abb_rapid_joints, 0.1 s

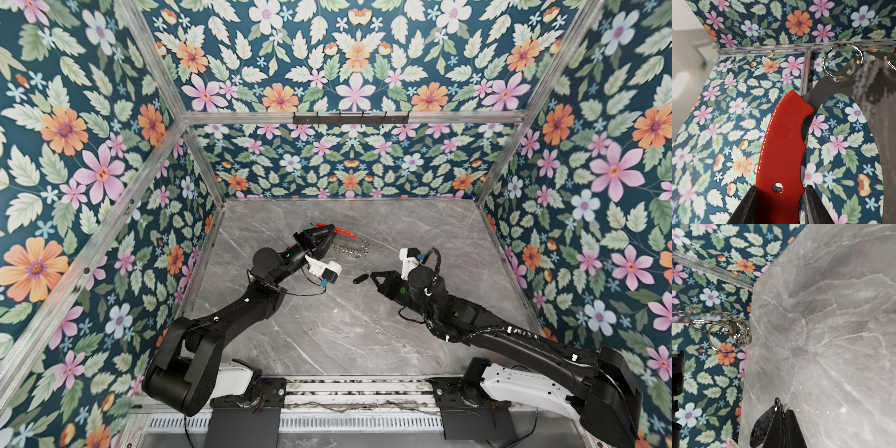R joints 49 60 37 0 5 66, 251 -45 209, 66 62 -42, 3 -58 -81, 1. L joints -21 76 34 60 32 84, 325 77 318, 55 -80 24, 19 -16 -97, 29. Camera -120 61 894, 63 0 -77, 0 -100 -1
T_ROB_R: MoveAbsJ [48.8,60.5,37.0,-0.3,5.0,66.1], vmax, fine, tool0;
T_ROB_R: g_MoveTo 1.4;
T_ROB_L: MoveAbsJ [-21.3,76.3,33.5,60.4,31.8,83.8], vmax, fine, tool0;
T_ROB_L: g_MoveTo 28.7;

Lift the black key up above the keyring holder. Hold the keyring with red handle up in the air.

T_ROB_R: MoveAbsJ [48.4,61.7,39.9,3.7,6.2,66.2], vmax, fine, tool0;
T_ROB_R: g_MoveTo 0.0;
T_ROB_L: MoveAbsJ [-21.1,76.1,34.3,61.0,31.3,83.6], vmax, fine, tool0;
T_ROB_L: g_MoveTo 0.0;
